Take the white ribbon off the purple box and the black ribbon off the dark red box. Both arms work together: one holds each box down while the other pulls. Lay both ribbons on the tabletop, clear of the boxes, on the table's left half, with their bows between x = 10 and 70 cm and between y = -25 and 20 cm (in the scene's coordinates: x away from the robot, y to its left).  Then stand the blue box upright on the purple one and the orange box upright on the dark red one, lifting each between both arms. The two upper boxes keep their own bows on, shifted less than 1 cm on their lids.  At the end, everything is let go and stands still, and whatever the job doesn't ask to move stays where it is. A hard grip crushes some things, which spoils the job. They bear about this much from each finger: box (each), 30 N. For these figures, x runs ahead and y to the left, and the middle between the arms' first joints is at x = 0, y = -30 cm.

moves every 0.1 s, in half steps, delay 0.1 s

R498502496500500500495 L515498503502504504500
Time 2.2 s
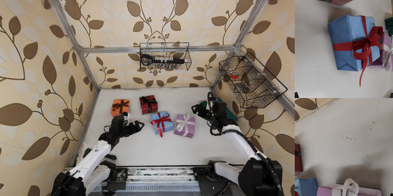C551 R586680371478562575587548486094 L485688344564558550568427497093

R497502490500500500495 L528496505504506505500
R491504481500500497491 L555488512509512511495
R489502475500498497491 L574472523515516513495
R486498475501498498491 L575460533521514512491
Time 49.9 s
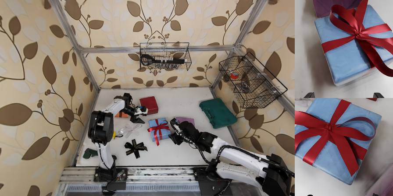C551 R539694335455574550577504563060 L495693361578561485482499402060

R495494514512498501500
R497496515510500500500
R498498513507500500500
R498498513507502500500
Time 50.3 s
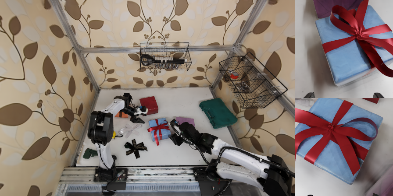C551 R538693335455573552576502564060 L495693361578561485482499402060

R497500510507502500500
R499502509
R499504504
hold
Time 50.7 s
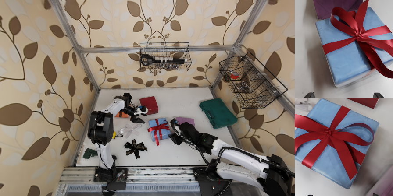C551 R538693336455571554577500564060 L495693361578560485482499402060

hold
R500504497
R500504497
hold
hold
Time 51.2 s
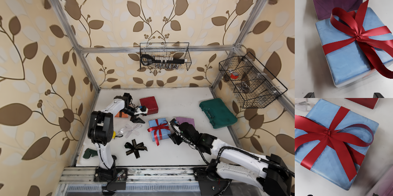C551 R538693336455571555577499564060 L495693361578560485482499402060

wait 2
R495500497499504504500 L507502505
R492500494500508507500 L513502506500502503500
R481498489501520516495 L529500518501504506495
R472496488504532522495 L541500529503506507495
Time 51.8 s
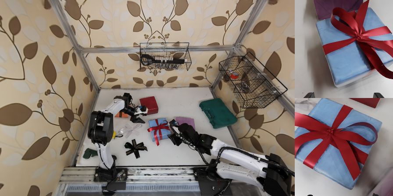C551 R537694335455571555577500564059 L495692362578560485482499402059

R466492488504544530491 L563500542505512511491
R467490494506552533491 L571506545501512516491
R483486507505546528493 L548512532500508514491
R487484511506546529493 L540514526498506516491
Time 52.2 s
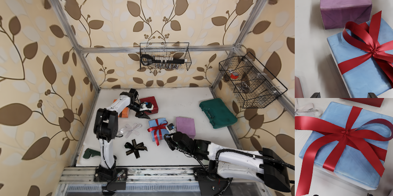C551 R530695330456566561584506554047 L506690368577561483476503403047

R490484510506542526494 L534514522496506517491
R487486505506540526500 L537514531498506516491
R491488506505532521500 L531516519500506514491
R491484509507532522500 L523518509497506515491
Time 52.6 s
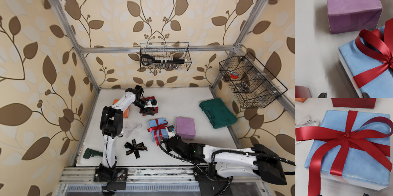C551 R527695329460561569591513540041 L512690373575564481473502404033

R490480507507530522500 L520518509497504515491
R487480505505528521500 L520516514498504513491
R488478506506526519500 L517518510498504513491
R486472510506524519500 L516518509499504512491
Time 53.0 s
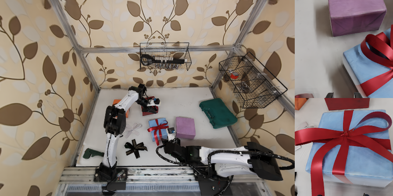C551 R526696328464558574593518531041 L515690375572566479471501404019

R489472509506518516500 L510518507499502512492
R489474509506518516500 L511518505499502512494
R488476506504518515500 L513518506499504512495
R487476505504518515500 L516518509500504510495
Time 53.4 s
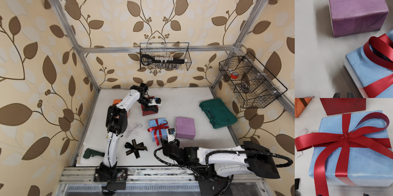C551 R525696327467555577594522525041 L517689375571567478470501405006

R490476507504514512500 L511520505500504510500
R496478509504512508500 L504522501499502509500
R499482509504510505500 L502520501499502509500
R497482508504508505500 L500518503501502508500
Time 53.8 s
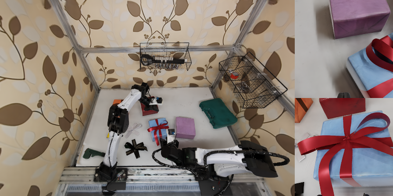C551 R524695327468553578594526521041 L519689376570567477469500405000

R497484508502506504500 L502518504501502508500
R498486506 L502520504501502508500
R502494504 L503516502501502506500
R505500503 L500512500
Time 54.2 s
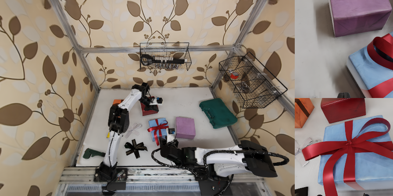C551 R523693328468551580594528519041 L519691376569569477469500405000

R504502501 L500504500
hold
hold
hold
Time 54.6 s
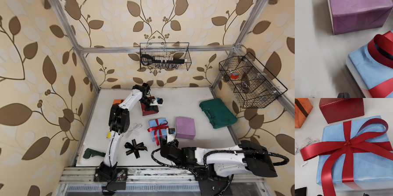C551 R523693328469552580594527519041 L519692376568570477469499405000

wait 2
R499502502 L501504498496494502500
R499508502 L501510498492488504500
R499516502 L501520496485476511500
R496524502500498500500 L500526493480466515500
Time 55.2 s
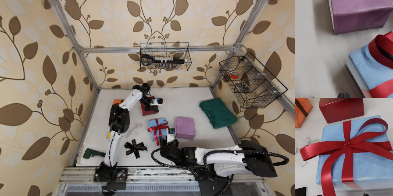C551 R523693328469552580594527519041 L519693376568570477471496404000

R499530502 L499520494477458515500
R502536501500496500500 L501504498481456516500
R503540502 L501490506485456514500
R503542502 L504488508488456514500
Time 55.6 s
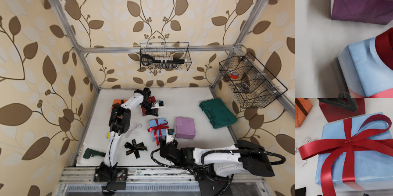C551 R523696328469551580594528519041 L518702373563574476489478403000

R499548502 L503500502491466509500
R499556502 L503512500497474505500
R499562502 L504520498502484501500
R499562502499494502500 L504520501507490497500
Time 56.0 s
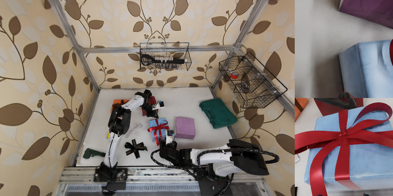C551 R523702329470551580595527519041 L518708372561576479505469405000

R496554502499494502500 L506512502511494495500
R495548504499494504500 L508510503513496495500
R493530507499494504500 L508496503513496495500
R495518511499494504500 L508484503513498495500
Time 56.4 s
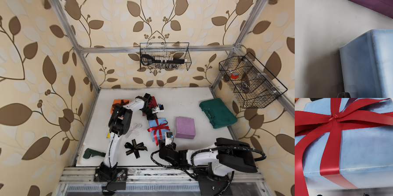C551 R523711330470552580595526519041 L518715370561576479508468405000

R494506515499494504500 L509472501512498494500
R494504515499494502500 L507466500511498495500
R498508513498494499500 L506464485511496495500
R498506513497492498500 L507464473510496497500
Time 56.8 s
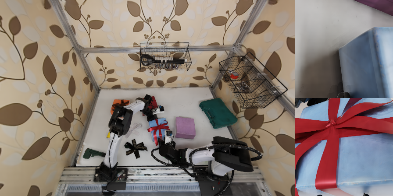C551 R523711333469551581594528518041 L519716369561576480507470405000

R498504513498492499500 L504466466508498496500
R500502514 L510466458503498495500
R499498512 L513470458
R500498510 L514472456495502494500
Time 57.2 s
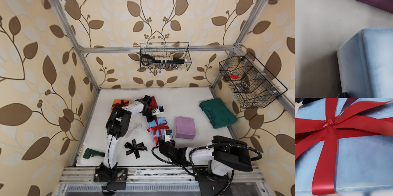C551 R522711334468552579594527520041 L518715369562578488510477403000

R502498511 L517474456492504494500
R502496511 L515476454489504495500
R503496510 L515474454489504495500
R503494510 L514472453489504495500
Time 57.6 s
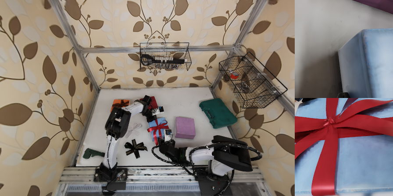C551 R522712334468553579594526521041 L518715369562578490510479403000

R503484510 L514460453489504495500
R503474510 L515450454489504495500
R503458510 L515434454489504495500
R502442511 L513420458488504496500
R498416513505504506500 L512396459489504495500
R497400515505504506500 L511378461489504495500
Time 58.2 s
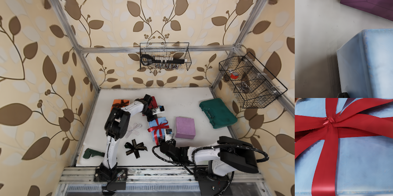C551 R523708334467554577594525522041 L519711369562578489510478403000

R498388513504504505500 L509366460489504495500
R501384513504504505500 L509362460489504495500
R505400511505504503500 L507382456489504495500
R506420509 L506402453488504496500
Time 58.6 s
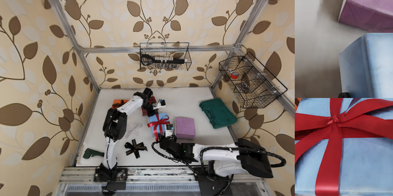C551 R522693334467553578594527522041 L519695370562578490510479403000

R509454509 L506432450488504496500
R506472509 L506452453488504496500
R506480509 L505464455489502495500
R502478511504504505500 L506466457489502495500
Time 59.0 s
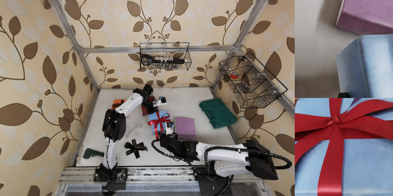C551 R522688334468554577594525522041 L520689369562578489510479403000

R500476510504504508500 L507466459489502495500
R499474512506504509500 L507466459489502495500
R499476512506502509500 L506468460489504495500
R499480512504502508500 L506476460489504495500
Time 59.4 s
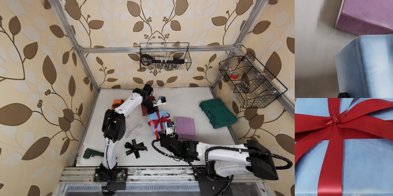C551 R522687334468554577594525522041 L519687369562578490510479403000

R499484512505504506500 L506484460488504496500
R499486512504504505500 L507486463488504496500
R499486512504504505500 L507488463488504496500
R499486512505504506500 L507488463488504496500
R501486513505504506500 L507488463488504496500
R514488512505502503500 L517486466488502496500
R528490512503498502500 L529482469489500495500
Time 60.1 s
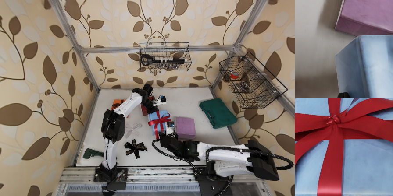C551 R522686334467554577594526523041 L520686369562578490510480403000

R557492513503492502500 L554480472490494493500
R580498512503484502500 L578480477493488493500
R570502513504486501500 L573482476493490493500
R567500513504482501500 L578492477489488495500
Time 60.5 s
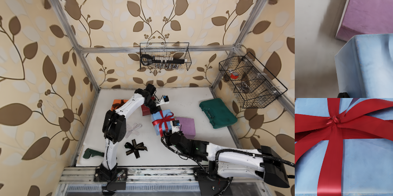C551 R531685334462554575592527527041 L526685369564577494514481403000

R566498515506478499500 L582502475485484494500
R562498512507478500500 L582508475483486496500
R565496509507474500500 L591518469482486497500
R562498510508468499500 L596526468480486498500
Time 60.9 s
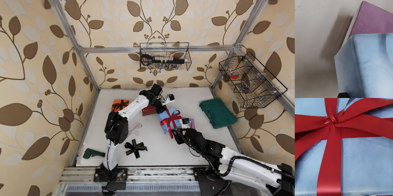C551 R544684336455553572589529534041 L535682370565576502524483404000

R553498508507468500500 L593528466481488496500
R549494503510464500500 L597522461482490494500
R545486502512458501500 L599516457483490493500
R538482502515458503500 L599512460486492492500
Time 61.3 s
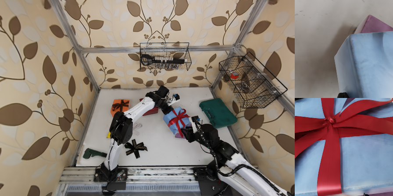C551 R558684338451554568587528540041 L544684371563577508535480408000

R536478501517452504500 L607512456487494491500
R533470499521444505500 L614508456488494489500
R517464500521450508500 L603504458492498487500
R501480496521452508500 L589522458491500489500
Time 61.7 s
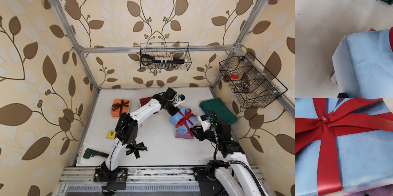C551 R573686340448557563585529544041 L554686370561578513545479413000

R481492489522454511500 L575538453490504490500
R481492492520462509500 L571538455491506489500
R481496496519472511500 L562544458493510490500
R474500499517476510500 L552546458493512490500
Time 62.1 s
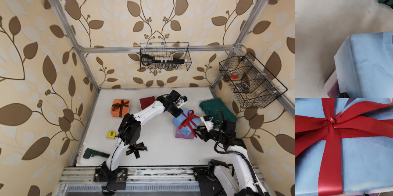C551 R576688339441556558579529554041 L557690369559579514550478416000

R472504498516478512500 L549546459493514490500
R472504498514482512500 L549544459494514491500
R472502498512484514500 L549540459494514491500
R472502498512484514500 L548538460494514491500
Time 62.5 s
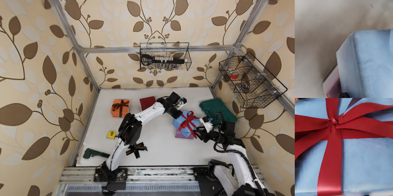C551 R576691339440556556578527557041 L557694368558580514551477417000

R474500499511486513500 L549532461494514491500
R476500500511486513500 L549534461495514489500
R477502501511486513500 L549536461495514489500
R477504501511486513500 L548540460494514491500
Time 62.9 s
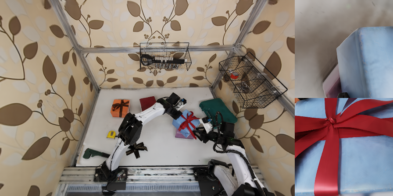C551 R576692339439556557578527557041 L557696368558580513551477417000

R477500501511486513500 L548532460494514491500
R478496499511486513500 L549528461495514489500
R478496499509488511500 L549528461494514491500
R478496499510488510500 L549526461494514491500
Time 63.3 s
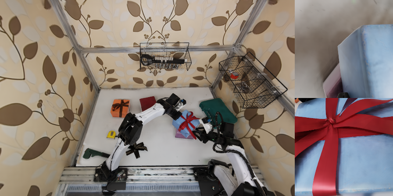C551 R575693339439555557577527558041 L556697368558581513551477417000

R478496499510488510500 L548526460494514491500
R478498499509488511500 L551526460494514491500
R478498499507488510500 L548526460494514491500
R480498498507488510500 L549526459494514491500
R484498498507490507500 L528514478496508495500
R487498498505492506500 L505504496498502499500
R487498498505492506500 L505502496
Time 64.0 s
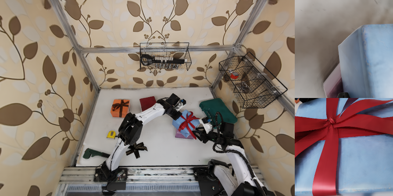C551 R575693339438555557577526558041 L556697368557581514551478417000

R495500497502496504500 L503500502501502496500
R502502494499500504500 L503496510503502492500
R511502481500500507500 L497494522503504485500
R518502468501500513500 L488494534504504481500
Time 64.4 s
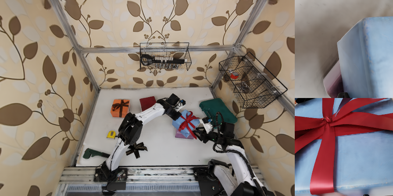C551 R577693339440555558578526557041 L555698367556582512552476418000

R517492463501494513495 L488482541507502480500
R506480460500486514495 L494464550513500482500
R490450466500480514491 L493428554518498486505
R480430469501478516491 L492400553519496487505
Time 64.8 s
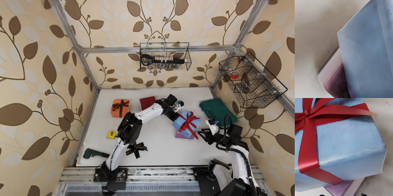C551 R585692337446556562583523551035 L553700366559581504549469418000

R466416478502476511491 L475366539516488487507
R460412484503476507491 L457348523511482488507
R452416495502472501491 L429352506504472491508
R448426505501470496491 L417362503500466490506
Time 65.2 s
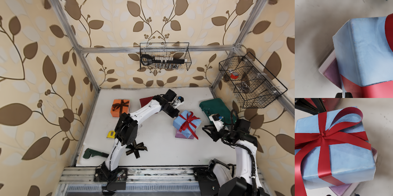C551 R586677338444556561580517558021 L550685365560580506550468419005

R449444513497472490491 L407402520494460491509
R453458518496474488493 L400448537489456492507
R465480512493482493495 L421488549489462495500
R465488515494484491495 L424510559488462496508
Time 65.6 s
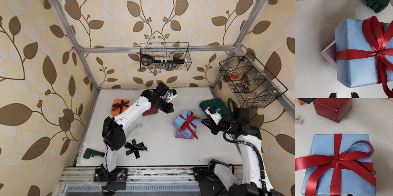C551 R580666342442559556572504570008 L537668363563577511560462430015

R460490518496482488495 L426508563490462493507
R456488520498482489500 L430498561494464491500
R452490530502482487500 L423486568495462489508
R447496536503482485500 L421480569498460489508
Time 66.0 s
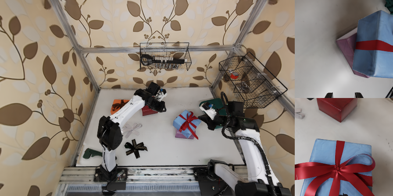C551 R575663346444565552566496575000 L526672367560579511571454446024

R449498537505482486500 L428484564497464490500
R443498546508484486506 L423492563496462492507
R439500552510484485500 L423494563494462491507
R433500553512484486500 L423496560496464492500
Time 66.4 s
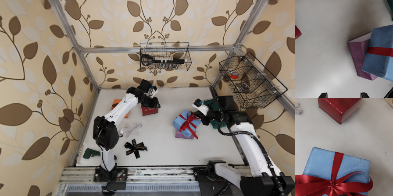C551 R568662353447569549557486581000 L515671373560579515577449462035

R432502557514484488500 L416496563496462492508
R433502560515484486500 L413494564496462492508
R435502557514484488500 L420494558496464492500
R431504556515482486500 L417494559495464494507
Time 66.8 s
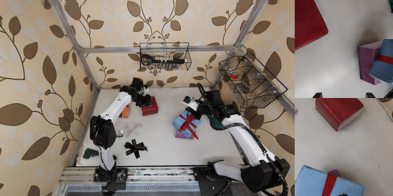C551 R558662362450571550549475583000 L504672378559578518580444481044

R427508554516480487500 L414496559493464493507
R428508547515480489500 L420496558495466494500
R425512547515480489500 L417496559495464494506
R420514547516480487500 L415498557495462494506
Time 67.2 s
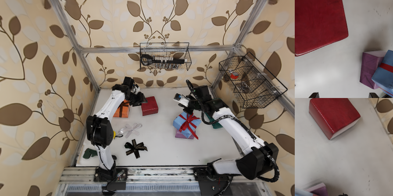C551 R549662370453571553541465584000 L492672382559578521580440499052

R421514542517482490500 L420502554495466494500
R417518541516482492500 L415506547495464494500
R415520540516482492500 L414506542493464493500
R415518540515482493500 L419508535495464494500
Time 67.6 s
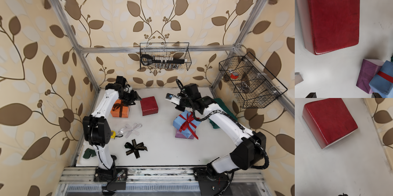C551 R539664377455570556533455583000 L482672385558578524576438517056

R412522538516482492500 L413510529493464493505
R410526537517482493500 L411512522491462491505
R412524534516482494500 L413504519496464492500
R408528533516482494500 L408498518496464492500
